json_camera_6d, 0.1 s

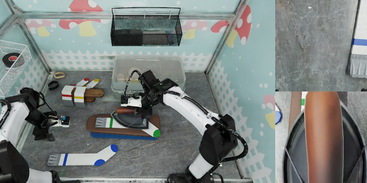R -7 94 788, -49 47 73, 0 -84 54, 28. L -396 186 776, 15 60 79, 9 79 -61, 84. Camera 871, 2 -61 -79
{"right": {"position": [-0.007, 0.094, 0.788], "rotation": [-0.872, -0.264, -0.413, 0.000, -0.843, 0.538], "gripper": 0.028}, "left": {"position": [-0.396, 0.186, 0.776], "rotation": [0.984, -0.164, -0.065, 0.091, 0.786, -0.612], "gripper": 0.084}}

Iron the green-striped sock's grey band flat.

{"right": {"position": [-0.020, 0.119, 0.802], "rotation": [-0.869, -0.319, -0.377, 0.015, -0.780, 0.626], "gripper": 0.000}, "left": {"position": [-0.396, 0.186, 0.776], "rotation": [0.984, -0.165, -0.064, 0.092, 0.785, -0.613], "gripper": 0.084}}
